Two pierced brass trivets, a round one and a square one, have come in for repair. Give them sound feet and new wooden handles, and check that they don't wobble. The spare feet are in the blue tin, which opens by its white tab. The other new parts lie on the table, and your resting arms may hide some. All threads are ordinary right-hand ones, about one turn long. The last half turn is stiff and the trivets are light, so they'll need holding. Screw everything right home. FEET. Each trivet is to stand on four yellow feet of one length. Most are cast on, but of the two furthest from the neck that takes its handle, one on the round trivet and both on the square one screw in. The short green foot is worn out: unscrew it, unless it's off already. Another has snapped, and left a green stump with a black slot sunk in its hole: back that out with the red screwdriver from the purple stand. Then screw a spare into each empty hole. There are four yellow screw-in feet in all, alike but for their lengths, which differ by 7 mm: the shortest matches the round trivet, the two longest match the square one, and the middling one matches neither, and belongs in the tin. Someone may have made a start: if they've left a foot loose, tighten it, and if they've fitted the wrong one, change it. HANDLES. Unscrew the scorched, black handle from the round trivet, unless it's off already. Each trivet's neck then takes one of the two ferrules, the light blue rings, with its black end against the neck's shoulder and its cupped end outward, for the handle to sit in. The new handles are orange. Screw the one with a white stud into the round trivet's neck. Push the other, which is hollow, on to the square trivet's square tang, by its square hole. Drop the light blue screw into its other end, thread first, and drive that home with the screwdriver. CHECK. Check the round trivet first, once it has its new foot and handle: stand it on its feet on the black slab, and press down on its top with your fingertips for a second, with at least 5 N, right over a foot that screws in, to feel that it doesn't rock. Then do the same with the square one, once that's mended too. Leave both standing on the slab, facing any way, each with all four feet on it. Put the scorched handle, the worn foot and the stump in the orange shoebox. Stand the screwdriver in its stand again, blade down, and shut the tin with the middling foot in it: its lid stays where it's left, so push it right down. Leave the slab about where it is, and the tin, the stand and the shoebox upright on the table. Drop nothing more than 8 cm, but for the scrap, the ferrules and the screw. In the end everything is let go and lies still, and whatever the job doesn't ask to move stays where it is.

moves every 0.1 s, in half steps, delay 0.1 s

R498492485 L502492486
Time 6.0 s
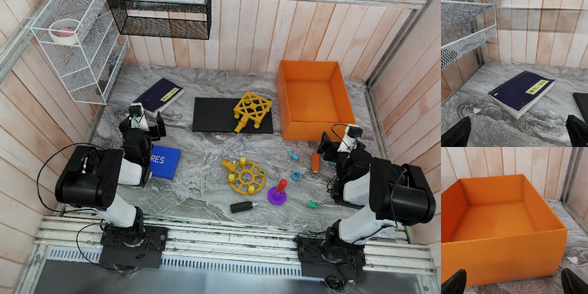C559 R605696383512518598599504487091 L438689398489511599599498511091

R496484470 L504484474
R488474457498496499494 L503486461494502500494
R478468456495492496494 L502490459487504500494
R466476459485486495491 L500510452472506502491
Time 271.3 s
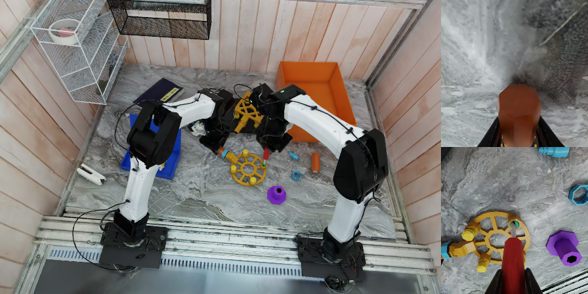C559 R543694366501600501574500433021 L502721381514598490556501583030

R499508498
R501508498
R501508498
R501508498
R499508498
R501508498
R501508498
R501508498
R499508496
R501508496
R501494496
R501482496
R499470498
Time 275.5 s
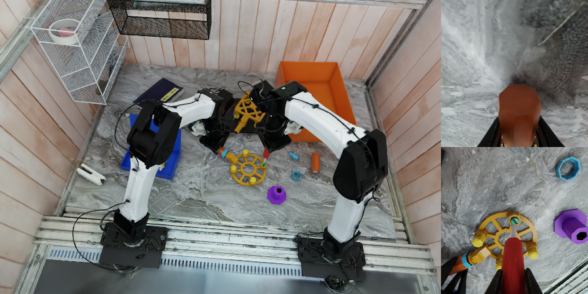C559 R543692365500600500544500410021 L502721381514598490556501583030

hold
hold
hold
hold
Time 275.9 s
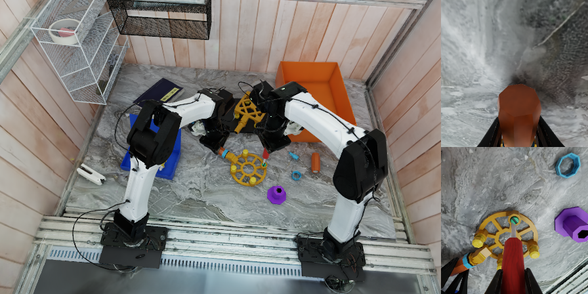C559 R543692365500600500543500410021 L502721381514598490556501583030

R506500500
R511502499502502501490
R509502498
R504500501
R499504504
R499510504
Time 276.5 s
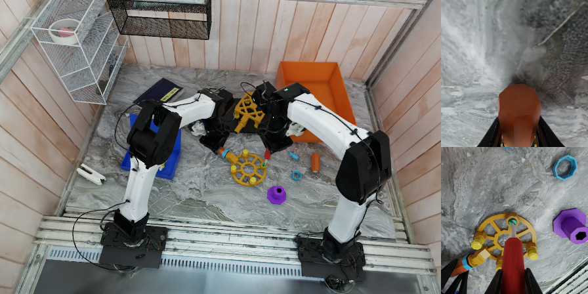C559 R544692365499600501542501409021 L502721381514598490556501583030

R499514502
R499514502
R499514504
R499514504
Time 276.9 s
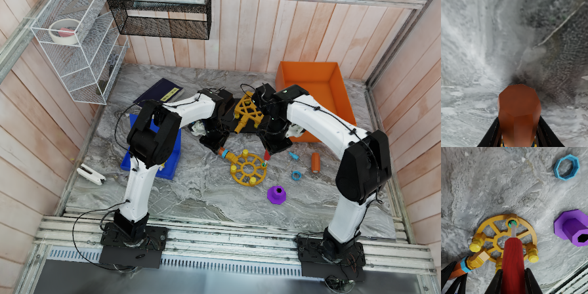C559 R544694365499600501542501409021 L502721381514598490556501583030

R499510504
R499510502
R499510504
R499510504
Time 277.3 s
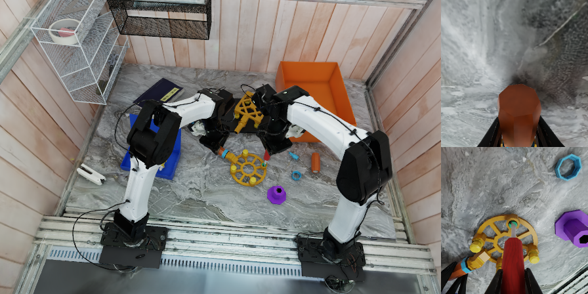C559 R544694365499600501542502409021 L502721381514598490556501583030

R499510504
R499510504
R499510502
R499510502
R500510500
R500508500
R500508500
R502508501
R502508501
R499508502499502498490
R497508503499506498490
R495508503499508498490
R494508505499510498490
R494508507498510499490
R493508510498510499490
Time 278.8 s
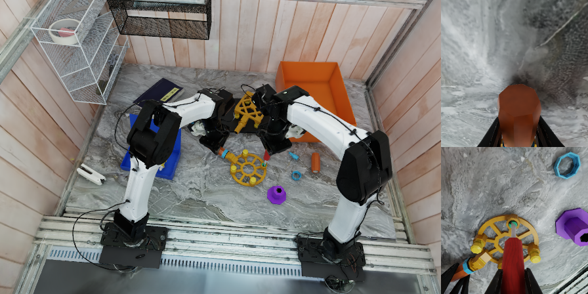C559 R544694365499600501538501408021 L502721381514598489556501583030

R491508510498512499490
R488508511500512500490
R489508509500508500490
R491508510
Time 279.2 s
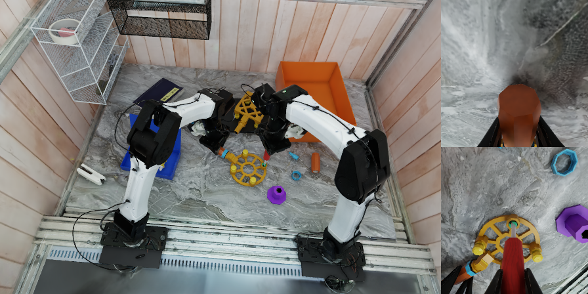C559 R544694365500600500534500406021 L502721381514598489556501583030

R491508510
R491508510
R491508510
R491508510
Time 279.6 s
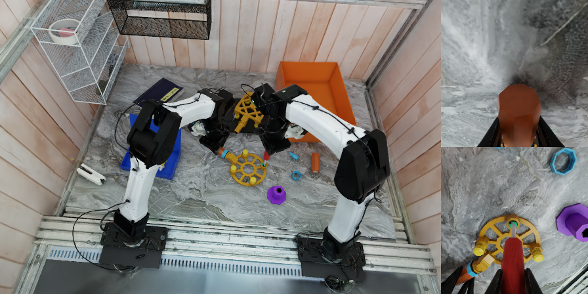C559 R544694365500600500533500406021 L502721381514598490556501583030

R491508510
R491508510
R491508510
R491508510
R491508510
R491508510
R491508510
R491508510
R491508510
R491506510
R491504510
R491504510
R491504510
R494504507502464501490
R498504506502428499490
R501504504502398499490
